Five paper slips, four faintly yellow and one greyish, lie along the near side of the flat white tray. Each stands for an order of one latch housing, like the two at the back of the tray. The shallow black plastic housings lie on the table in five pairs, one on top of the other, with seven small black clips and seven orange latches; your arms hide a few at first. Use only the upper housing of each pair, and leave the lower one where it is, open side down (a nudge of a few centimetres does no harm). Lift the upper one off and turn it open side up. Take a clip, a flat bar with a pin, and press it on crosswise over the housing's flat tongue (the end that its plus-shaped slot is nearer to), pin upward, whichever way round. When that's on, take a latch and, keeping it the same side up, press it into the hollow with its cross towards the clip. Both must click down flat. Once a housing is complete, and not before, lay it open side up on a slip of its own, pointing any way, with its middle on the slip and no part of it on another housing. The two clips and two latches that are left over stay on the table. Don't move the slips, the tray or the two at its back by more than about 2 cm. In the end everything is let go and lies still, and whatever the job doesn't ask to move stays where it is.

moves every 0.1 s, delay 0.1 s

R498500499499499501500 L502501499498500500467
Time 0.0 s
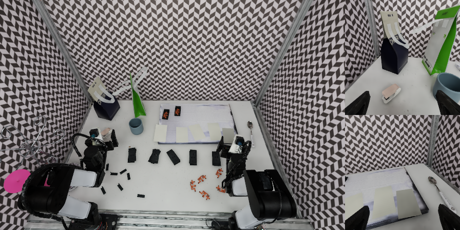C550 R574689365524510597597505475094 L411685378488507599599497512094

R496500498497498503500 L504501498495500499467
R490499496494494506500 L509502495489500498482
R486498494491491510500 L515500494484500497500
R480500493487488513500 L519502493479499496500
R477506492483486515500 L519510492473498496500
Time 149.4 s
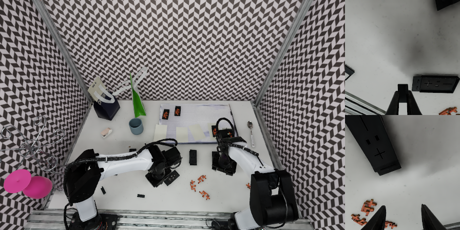C550 R559710331502600498593497463046 L483712322499600500575501566012

R527495495502483502500 L512496500
R530495496502482502500 L507495500
R537496495502481502500 L508495501
R527495495501485502500 L507496500
R525496496501483502500 L505496499
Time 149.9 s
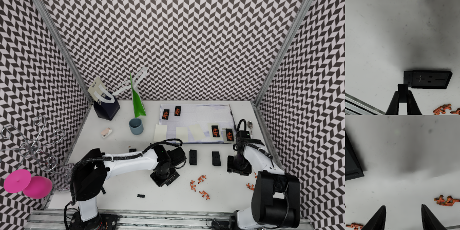C550 R575711329502600498597498475046 L487712323500600500574500567012

R528497497501482502500 L503495499
R536498497501482503500 L502495499
R527497499501485503500 L503495500
R525495503502484502500 L502496500
R524494504503483502500 L501498499
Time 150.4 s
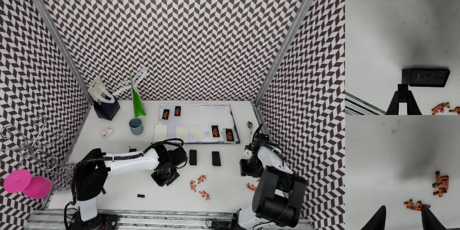C550 R588712326502600497599498489046 L488711323500600500574500567012

R527495504503485502500
R523495502502488502500
R517495503502488502500
R512494503502489502500
R511494503502491502500
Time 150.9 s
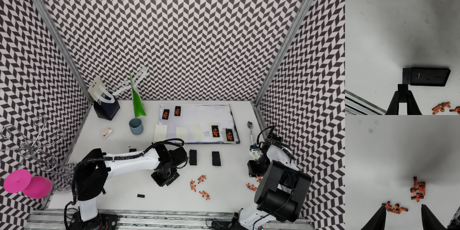C550 R598712326502600497600498502046 L488711322499600500574501567012

R509494502502492502500
R508494502502493502500
R506494502502494502500
R506494503502495502500
R505494503502496502500
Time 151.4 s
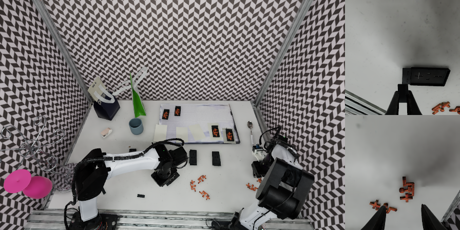C550 R603713326502600497600498509046 L488711323499600500574501567012

R505494503502496502500
R502494502502497502500
R500494502502497502500
R498494502502498502500
R497493502502499502500
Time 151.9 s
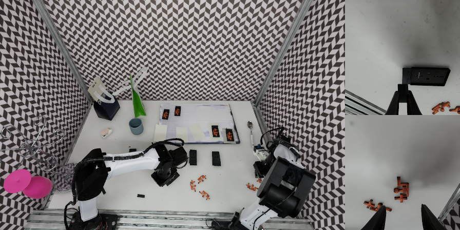C550 R605713326502600497599498512046 L488711322499600499574501567012

R497493502502499502500
R497494502502499502500
R497494502502499502500
R497495501
R497496500
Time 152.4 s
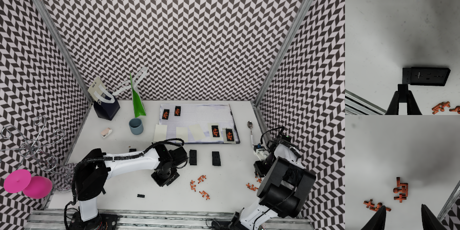C550 R605712327502600498599498513046 L488711322499600499574501567012

R497497500
R498497500
R499497500
R500497500
R500498500
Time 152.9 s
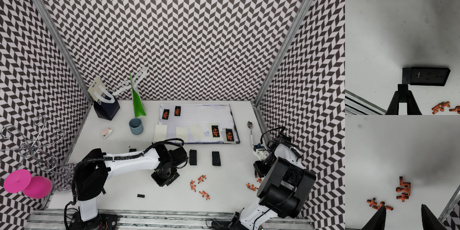C550 R605712327500600498599500513046 L488711322499600499574501567012

hold
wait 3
R500505500 L502504501500502500500
R500509500 L504508502500503500500
R500517501500501500500 L505513502500504500500
R499524500 L505517502500504500500
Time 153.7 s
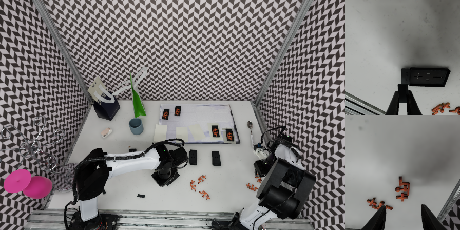C550 R605711327501600500599499513046 L489712323499600499575501567012

R499526499 L503516501500503500500
R499525500 L501516500
R500522501 L497517498
R500520501 L493518496
R499518500 L492519496
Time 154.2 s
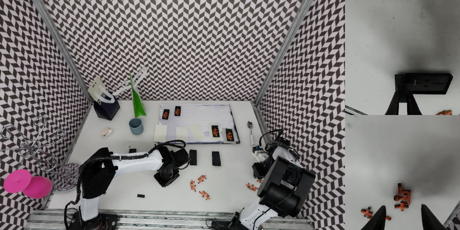C550 R605717327502600501599498513046 L490717323499600500575501566012

R498517499 L495519497
R498514498 L493521496
R498512498498501502500 L492521495
R497511497498501502500 L490524494
R497511497497501502500 L489527494499502502500
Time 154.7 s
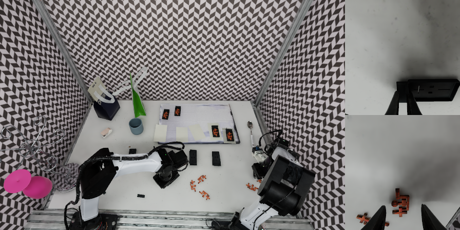C550 R605718328502600501599498513046 L490719323501600501576499566012

R497511497497501502500 L489529493498502503500
R497510497498501502500 L488531493498502504500
R498506498 L487534492497502505500
R499502500 L486537492497502505500
L486537492497502505500
